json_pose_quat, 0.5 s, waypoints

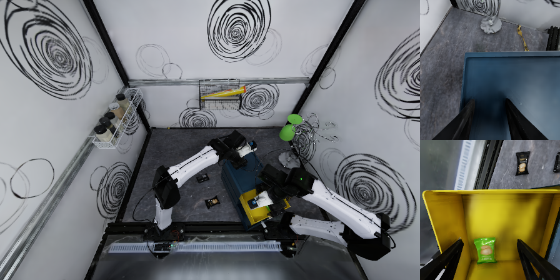R 80 -171 207, -1 18 -98, 94 32 5, 90. L 284 -99 235, 22 -57 -79, -94 -35 0, 52. Camera -129 73 893, 65 -1 -76, -1 -100 0
{"right": {"position": [0.080, -0.171, 0.207], "rotation": [0.058, -0.577, -0.812, -0.072], "gripper": 0.090}, "left": {"position": [0.284, -0.099, 0.235], "rotation": [0.182, 0.778, -0.539, 0.266], "gripper": 0.052}}

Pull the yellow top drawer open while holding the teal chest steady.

{"right": {"position": [0.101, -0.163, 0.249], "rotation": [0.047, -0.585, -0.798, -0.139], "gripper": 0.065}, "left": {"position": [0.282, -0.092, 0.225], "rotation": [0.166, 0.789, -0.537, 0.248], "gripper": 0.053}}
